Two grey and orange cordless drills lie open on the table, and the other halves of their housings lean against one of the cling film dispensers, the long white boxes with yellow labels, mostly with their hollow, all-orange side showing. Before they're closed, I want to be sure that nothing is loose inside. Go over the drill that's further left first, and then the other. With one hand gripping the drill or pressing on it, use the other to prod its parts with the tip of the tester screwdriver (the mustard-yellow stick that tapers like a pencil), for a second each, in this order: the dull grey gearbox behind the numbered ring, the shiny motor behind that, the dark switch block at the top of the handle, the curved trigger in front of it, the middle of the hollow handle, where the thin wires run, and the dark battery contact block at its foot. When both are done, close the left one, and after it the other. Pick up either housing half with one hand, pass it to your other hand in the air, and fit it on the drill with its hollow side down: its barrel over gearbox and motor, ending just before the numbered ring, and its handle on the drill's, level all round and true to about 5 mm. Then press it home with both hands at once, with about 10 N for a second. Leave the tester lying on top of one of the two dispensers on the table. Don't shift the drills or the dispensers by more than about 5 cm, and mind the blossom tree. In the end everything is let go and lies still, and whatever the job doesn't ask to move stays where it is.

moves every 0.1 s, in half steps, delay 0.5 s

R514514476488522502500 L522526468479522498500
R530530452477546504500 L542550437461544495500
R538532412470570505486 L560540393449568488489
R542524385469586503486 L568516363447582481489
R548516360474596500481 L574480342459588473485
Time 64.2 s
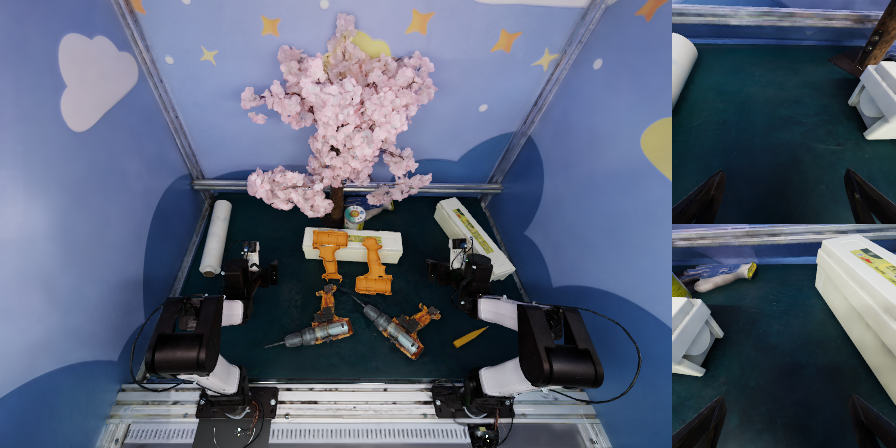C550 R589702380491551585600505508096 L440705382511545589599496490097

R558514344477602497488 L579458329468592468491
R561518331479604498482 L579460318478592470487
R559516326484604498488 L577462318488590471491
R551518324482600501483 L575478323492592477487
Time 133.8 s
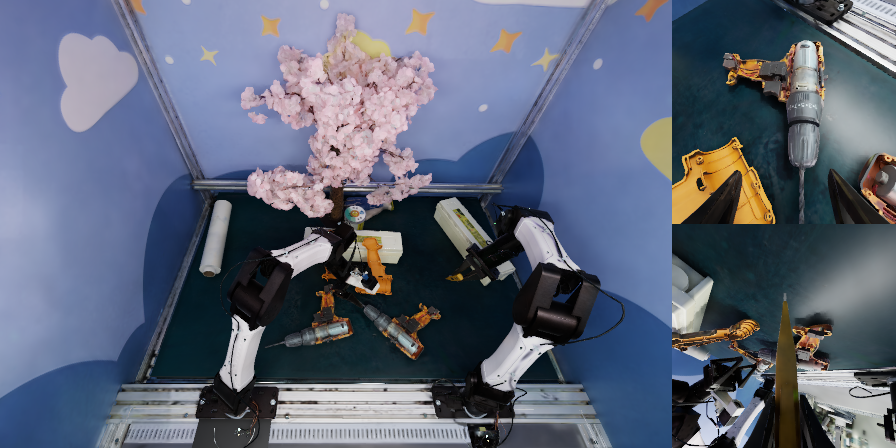C550 R587685354442581490558533425017 L524703348564567463439515422070

R581486653582452456490 L440514564490394509500
R579492657581450453490 L438516568493390506500
R577496658580448450490 L442520576497388507500
R575496662579448448490 L447524578501386509500
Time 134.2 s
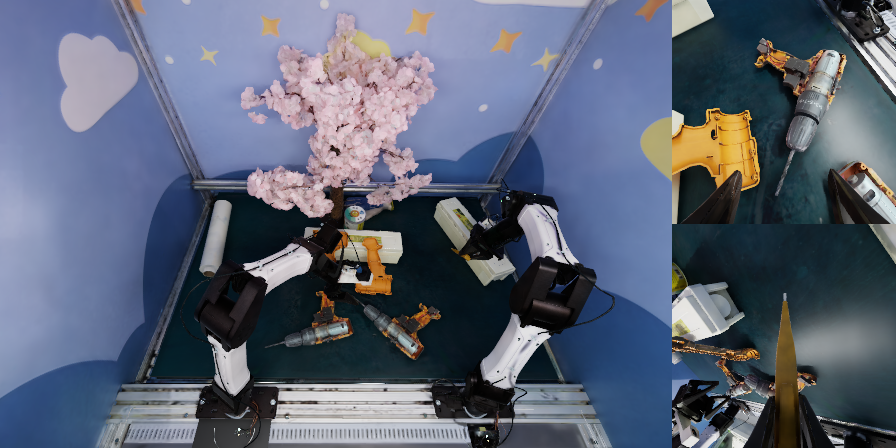C550 R598682374458590510581543460017 L517697349572567485473507404070

R569496650574452450490 L453530580498388510500
R564496640569454450490 L452538576494390509500
R548494606554466463490 L445542577491388505500
R534494576538476474490 L440544575490388503500
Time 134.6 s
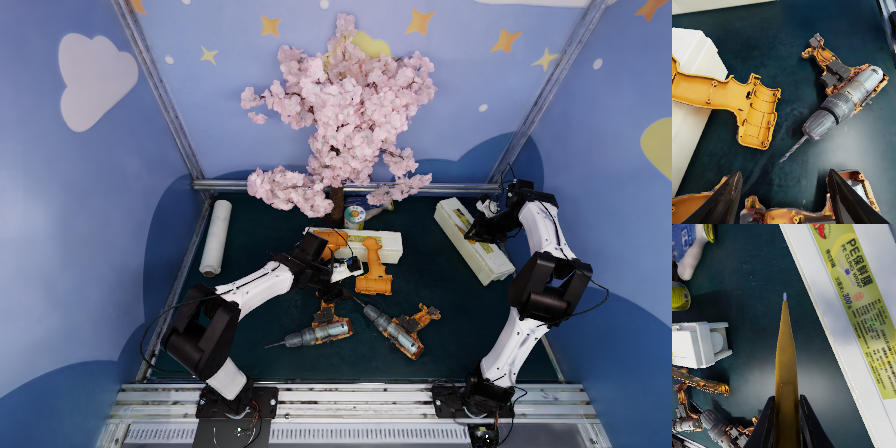C550 R608685392469590531594534493017 L510694353572568513516501401070

R522484552527486485490 L436548569492388499500
R515478538521492491490 L435550566493388497500
R511472530517496494490 L433544564498388495500
R509472525517498496490 L433534564503388493500
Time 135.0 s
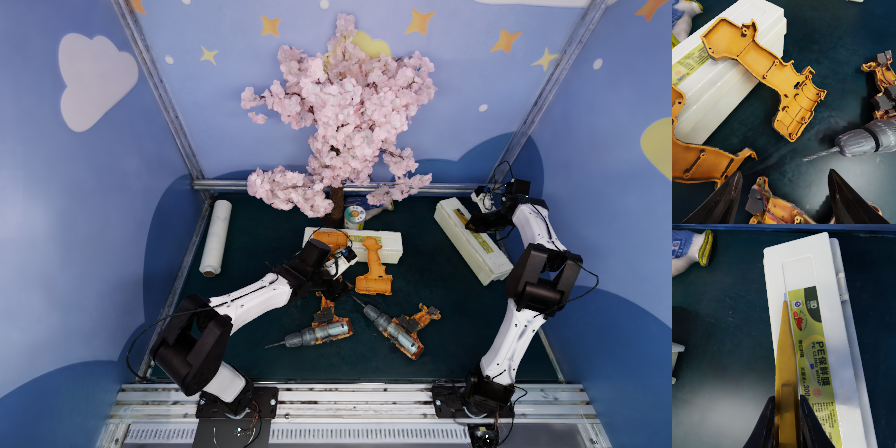C550 R616692409478585548597513521017 L507695360559570539557498418070

R509472525515498495490 L439524562509396493500
R508474523514498497490 L443518557514402493500
R507476520512498498490 L452520543513424499500
R505478515509498499490 L459522533511444504500
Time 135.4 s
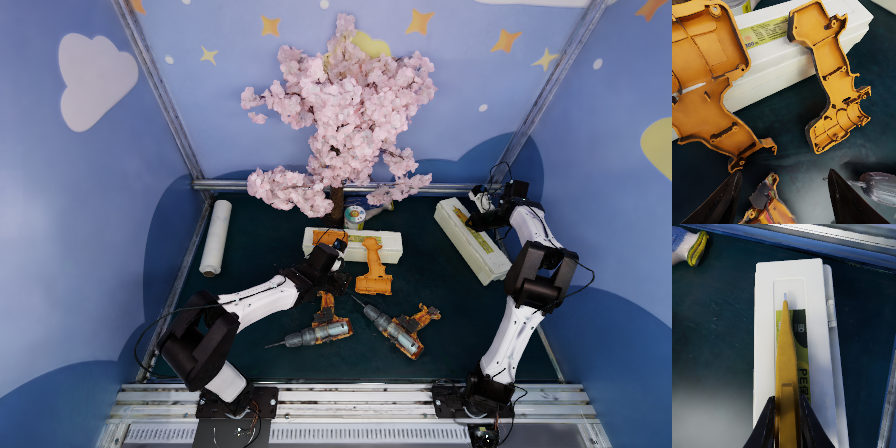C550 R618694414480582553596505529017 L503698365543572554583492445070

R502482512507498499490 L462520524510460508500
R498492506 L464518520510470513500
R495500502 L465518516509476514500
R494500500 L466520514507478514500
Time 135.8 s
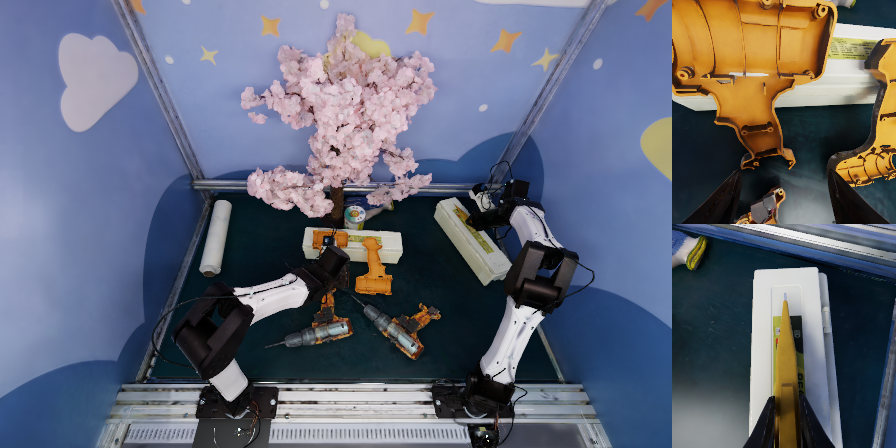C550 R619693415480581555595503530017 L499701371522572565597485484070

R494500500 L468520515507480514500
R496500500 L468520515507480516500
L471516514507482514500
L476504512508486512500
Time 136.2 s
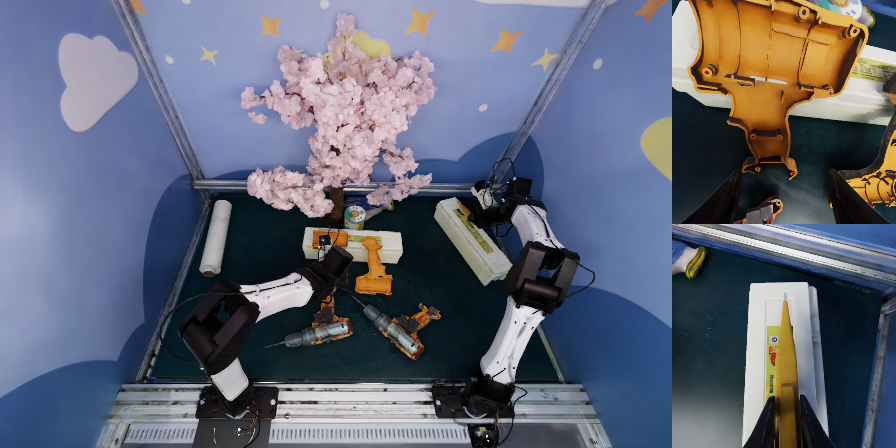C550 R620691417482579558595500530017 L498701373515571569598481499070

L480494511510490508500
L486492509509492506500
L489494506505496504500
L493500501
